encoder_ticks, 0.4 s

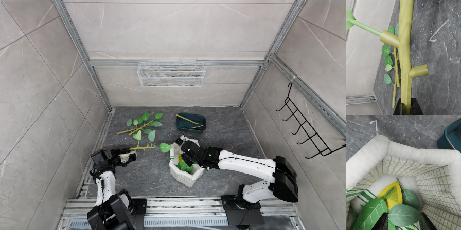R joints 60 83 59 -32 21 6, 234 -19 150, 56 28 -78, 67 -71 23, 37. L joints 32 57 22 -8 51 99, 276 324 130, 80 -41 -43, -55 -23 -80, 9. Camera -127 77 902, 65 -3 -76, -4 -100 1
2732,2990,2718,1679,2281,2113,37,2410,2692,2295,1954,2626,3178,9

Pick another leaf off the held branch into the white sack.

2699,2888,2694,1720,2093,2224,38,2419,2685,2280,1946,2649,3219,0
